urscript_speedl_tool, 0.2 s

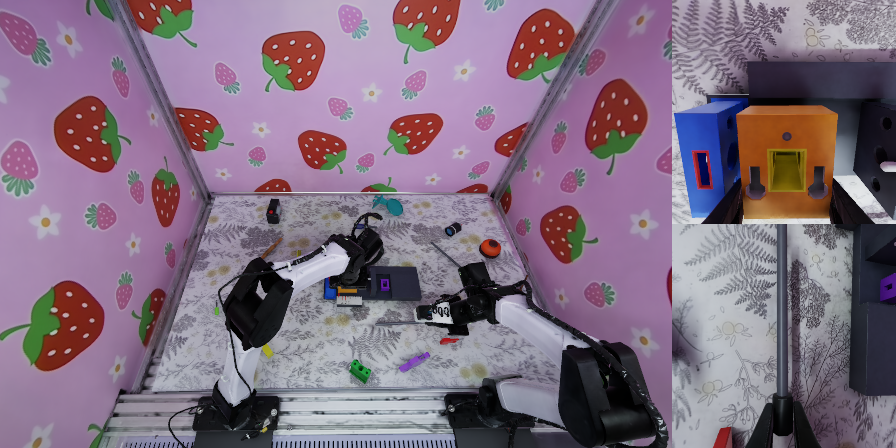R 265 829 335, -48 87 14, -4 -19 98, 14. L 34 813 447, 1 97 24, 100 -1 -2, 56. Camera 883, 0 77 64, 100 0 0

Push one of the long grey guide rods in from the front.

speedl(in_tool([-0.051, 0.082, -0.020, -0.59, 0.06, -0.24]), a=5) # right
rq_move(255) # right
speedl(in_tool([0.000, 0.000, 0.000, 0.00, 0.00, 0.00]), a=5) # left
rq_move(213) # left
